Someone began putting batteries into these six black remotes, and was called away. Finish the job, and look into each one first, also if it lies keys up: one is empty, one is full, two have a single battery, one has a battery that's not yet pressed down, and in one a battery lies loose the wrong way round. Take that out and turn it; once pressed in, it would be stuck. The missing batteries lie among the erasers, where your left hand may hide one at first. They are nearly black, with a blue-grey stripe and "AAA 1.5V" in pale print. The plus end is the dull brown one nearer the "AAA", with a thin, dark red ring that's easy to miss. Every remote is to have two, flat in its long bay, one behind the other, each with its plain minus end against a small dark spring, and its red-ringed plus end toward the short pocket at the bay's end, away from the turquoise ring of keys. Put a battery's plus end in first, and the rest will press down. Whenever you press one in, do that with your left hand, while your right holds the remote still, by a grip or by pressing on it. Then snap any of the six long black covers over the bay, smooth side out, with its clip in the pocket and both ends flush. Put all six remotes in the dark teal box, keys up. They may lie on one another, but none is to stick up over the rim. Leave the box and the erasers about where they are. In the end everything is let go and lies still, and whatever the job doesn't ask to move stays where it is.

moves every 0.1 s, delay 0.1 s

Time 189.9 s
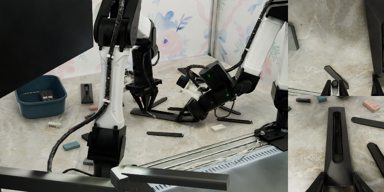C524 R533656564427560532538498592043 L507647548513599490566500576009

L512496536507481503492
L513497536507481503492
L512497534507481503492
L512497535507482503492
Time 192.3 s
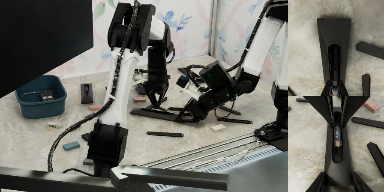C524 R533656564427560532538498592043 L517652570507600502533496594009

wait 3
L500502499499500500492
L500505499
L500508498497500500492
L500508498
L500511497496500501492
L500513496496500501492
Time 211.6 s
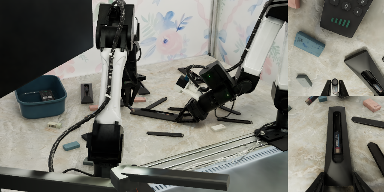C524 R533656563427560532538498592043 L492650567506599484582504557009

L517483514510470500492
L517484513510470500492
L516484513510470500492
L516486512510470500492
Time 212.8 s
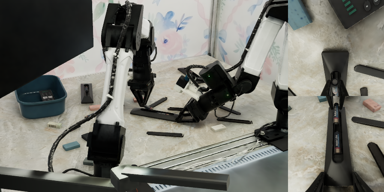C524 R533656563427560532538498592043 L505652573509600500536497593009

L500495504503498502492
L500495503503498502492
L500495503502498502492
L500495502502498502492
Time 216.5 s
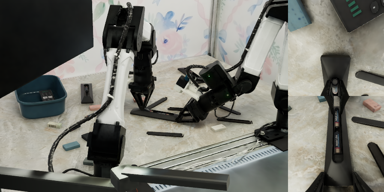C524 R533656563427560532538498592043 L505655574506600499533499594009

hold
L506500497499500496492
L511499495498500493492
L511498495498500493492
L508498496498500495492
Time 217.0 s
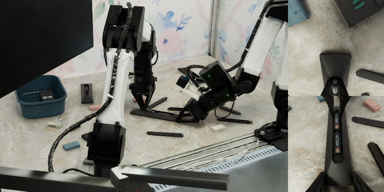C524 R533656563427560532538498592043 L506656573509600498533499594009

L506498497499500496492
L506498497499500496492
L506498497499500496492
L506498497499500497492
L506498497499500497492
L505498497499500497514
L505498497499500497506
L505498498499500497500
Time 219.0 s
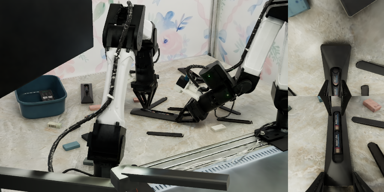C524 R533656563427560532538498592043 L508653572509600499534497594015

L495496507505498504500
L494496507504498502500
L496496507504499501500
L496496506504499501500
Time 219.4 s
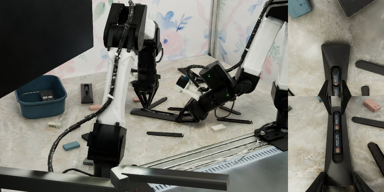C524 R533656563427560532538498592043 L508653572505600501535497594015

L497496506503499501500
L498497504
L499498502
L499499502
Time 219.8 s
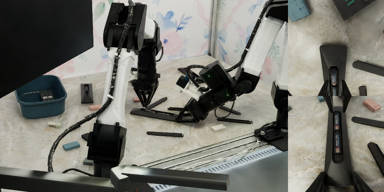C524 R533656563427560532538498592043 L508652573504600503534495594015

hold
hold
L500501500500500500485
L500504500499499500485
L500508499498499500500
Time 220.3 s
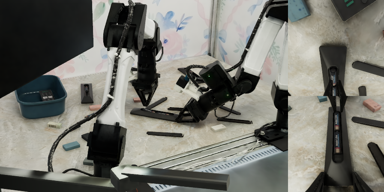C524 R533656563427560532538498592043 L508652573504600504534495594002

L499513498497500500500
L499517497495500501500
L499522495494500501500
L498532491492500502500
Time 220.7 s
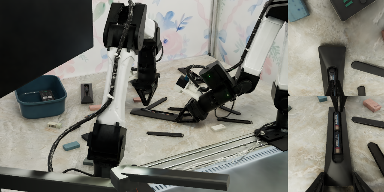C524 R533656563427560532538498592043 L508652574504600504534495594000

L497540488490500502500
L496544486489500502500
L497537487491500502500
L497530488492500501500
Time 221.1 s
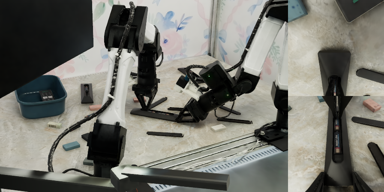C524 R533656563427560532538498592043 L507657573504600501534498594000

L497529488492500501500
L498515493495500501500
L500502497497500500500
L500502497
L500503497
L499504497
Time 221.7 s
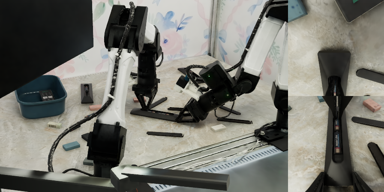C524 R533656563427560532538498592043 L507657573504600501534497594000

L499504496
L500504496
L499505497
L500505497
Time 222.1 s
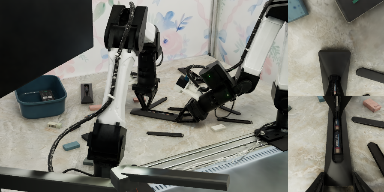C524 R533656563427560532538498592043 L507656573503600501534498594000

L500506497
L500507498
L500506499
L500503500
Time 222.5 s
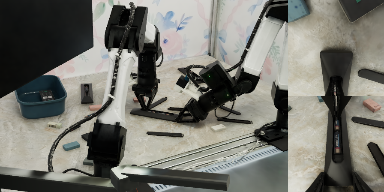C524 R533656563427560532538498592043 L507657572503600499534500594000

L500503500
L500503500
L500502500
L500502500
L500502500
L500502500
L500502500
L500502500
L500502500
L500502500
L500490500
L500477500
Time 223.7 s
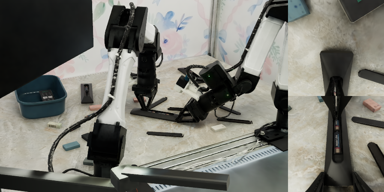C524 R533656563427560532538498592043 L507657572504600499533500594000

L499466497
L497456493
L502457478501498500500
L508456466502496500500
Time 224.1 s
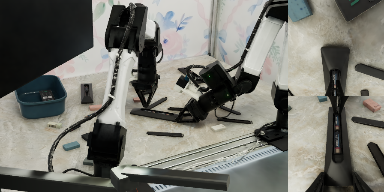C524 R533656563427560532538498592043 L507653573503600497533502594000

L511457464503495499500
L517464461504494499500
L521474459503494499500
L520481460503494500500
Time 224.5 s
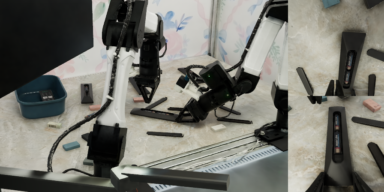C524 R533656563427560532538498592043 L510645562503600497530502596000

L522484464504493499515
L522486466506492498515
L520487468506492498512
L520493470507492498517
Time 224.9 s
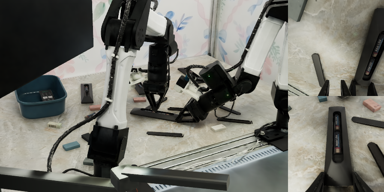C524 R533656563427560532538498592043 L516645549502600495525504597014

L519498475507492498517
L517501478506492498509
L514499484506493498500
L510499492507495497500
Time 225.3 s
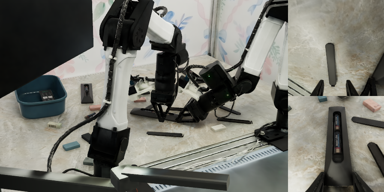C524 R533656563427560532538498592043 L521649540501600495520504598031

L507498496507496497500
L506498499507498497500
L506497499506499497500
L506496499506499498500
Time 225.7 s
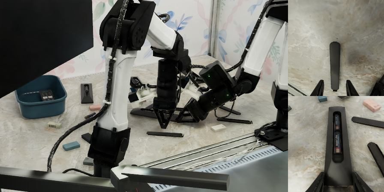C524 R533656563427560532538498592043 L522653538502600497517503599031

L505496499505499498500
L505496498505500498500
L504498498505500498500
L504496498504500499500
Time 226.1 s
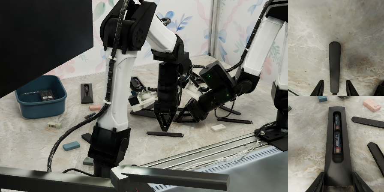C524 R533656563427560532538498592043 L523655538503600498516502599031

L504492499504500499500
L504490500504500499500
L503490500504500499500
L503490500504500499500
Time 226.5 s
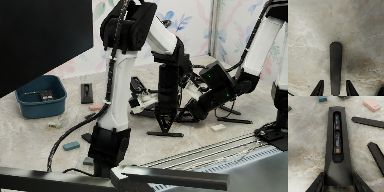C524 R533656563427560532538498592043 L523656537503600498516501599031

L502490500504500499500
L502490500504500499500
L500492500503500499500
L499496500
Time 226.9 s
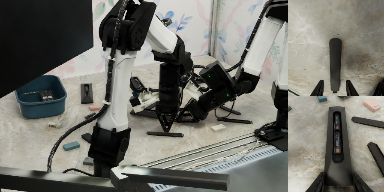C524 R533656563427560532538498592043 L524654537504600501516499599031

hold
hold
hold
hold
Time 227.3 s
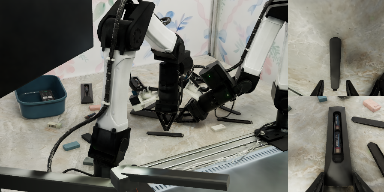C524 R533656563427560532538498592043 L524653537504600502516498599031

hold
L500506500
L501511500
L501514500
L502513501
L502513501
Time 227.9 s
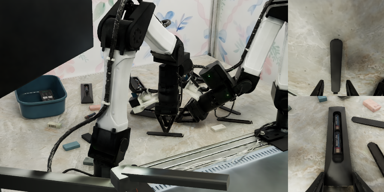C524 R533656563427560532538498592043 L524655537504600502516497599031

L502514501
L501515500
L501514500
L501513499498501501500
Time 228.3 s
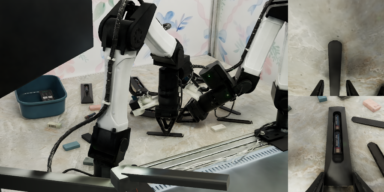C524 R533656563427560532538498592043 L524658537505600503516497599031

L500512499497501501500
L500510499497501501500
L500508498
L500507499
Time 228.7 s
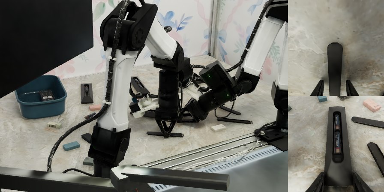C524 R533656563427560532538498592043 L524659537504600502516497599031

L500506499
L500506499
L500505499
L501503500
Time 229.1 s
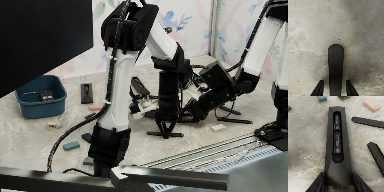C524 R533656564427560532538498592043 L524660537504600501516498599031

L501502500
L501502500
L501502500
L500502500
L501502499
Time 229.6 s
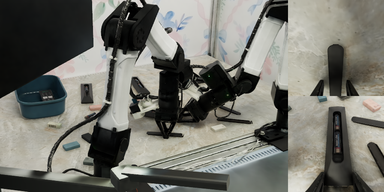C524 R533656564427560532538498592043 L524660537503600501516499599031

L501502499
L501502499
L500502500
L500502500
L500502500500500500479
L501502500500500500479
L500502498500500501488
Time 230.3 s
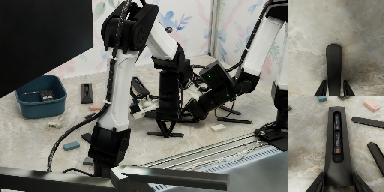C524 R533656564427560532538498592043 L525660537504600501517498599019

L499502498500500501494
L499502498500499501494
L499502498499499501494
L491490491500500501504
L484479484
L472462478
L464446477501502501500
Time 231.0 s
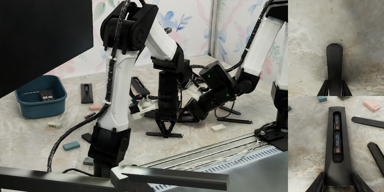C524 R533656564427560532538498592043 L523660535504600500517499598016

L460440497503504501500
L459446512502506502500
L469464528501508503500
L479477535502509503500
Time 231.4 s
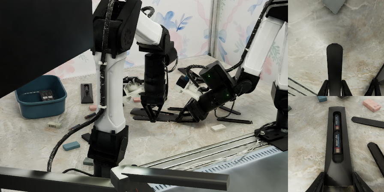C524 R533656564427560532538498592043 L513645537505600503518496598017

L486489535501509504500
L492495536501508504500
L497496540503507503500
L501497540504506503500
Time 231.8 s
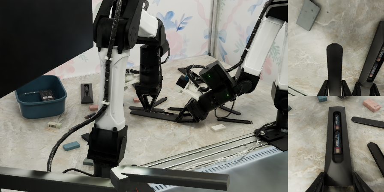C524 R533656564427560532538498592043 L510645549504600501526498597017

L506500539505506503500
L511501538506505503500
L513501537506505502500
L509497528506503502500
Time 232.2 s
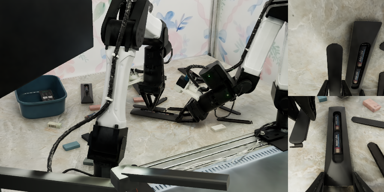C524 R533656564427560532538498592043 L513649560503600501531498595016

L511495523506502502500
L511494518505501502500
L512494519505501501500
L510495516504500501500
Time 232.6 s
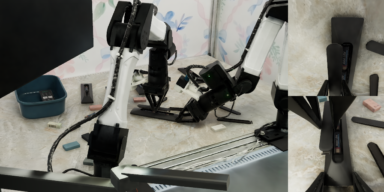C524 R533656564427560532538498592043 L517653567503600503534497594016

L506493512504500501500
L504493508504499502500
L502493506503499502500
L501493505503499502500
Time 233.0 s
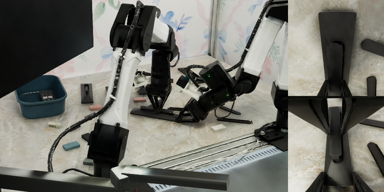C524 R533656564427560532538498592043 L518655568502600502534497594016

L500494505503499502500
L500495504502499502500
L500495504502499502500
L499496504502499502500
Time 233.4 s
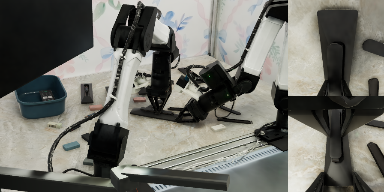C524 R533656564427560532538498592043 L518656568502600501534499594016

L499497504502499502500
L499497504502499502500
L500497504502499502500
L500497504502499502500
L500497504502499502500
L499497504502499502500
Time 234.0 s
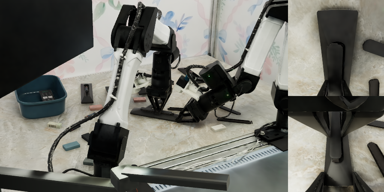C524 R533656564427560532538498592043 L518656568501600500535499594016

L500497504
L500496504
L499497503
L499497503
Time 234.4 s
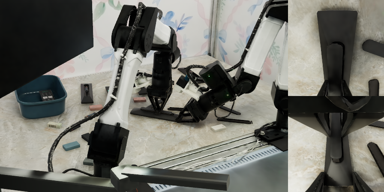C524 R533656564427560532538498592043 L518656569500600501534499594016

L499497501
L499497500
L499497500
L499497500
L499497500
L499497500
L499497500
L499497500
L500497500
L500497500
L500497500500500500514
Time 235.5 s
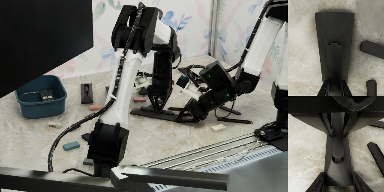C524 R533656564427560532538498592043 L518656569499600502534498594017

L500498499500500499513
L501499498500500499509
L501499498
L501499498
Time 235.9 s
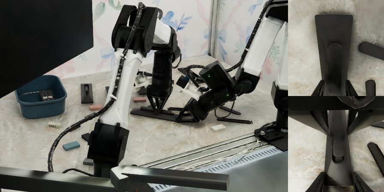C524 R533656564427560532538498592043 L518656570499600502534498594029

L501499498
L501493499501500498500
L502486501503500498500
L502484501504500497500
L502484501504500497500
L502490500
L501496500
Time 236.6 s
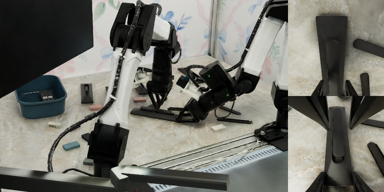C524 R533656564427560532538498592043 L518652570500600506534494594029

hold
hold
hold
hold
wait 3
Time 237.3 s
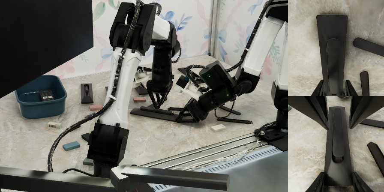C524 R533656564427560532538498592043 L518651570501600506534494594029

L501499501
hold
hold
hold
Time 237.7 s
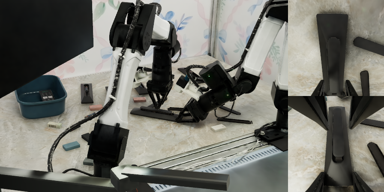C524 R533656564427560532538498592043 L518651570501600506534494594029

hold
L495499502
L490499503499500499500
L483499505
L476499508497500498500
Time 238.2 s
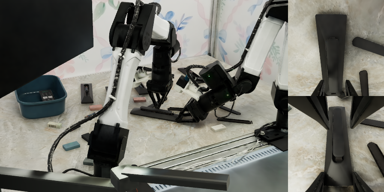C524 R533656564427560532538498592043 L518651570502600506534493594029

L473502509497501498471
L475505508497502498471
L485511504496503499489
L493516500495503500500
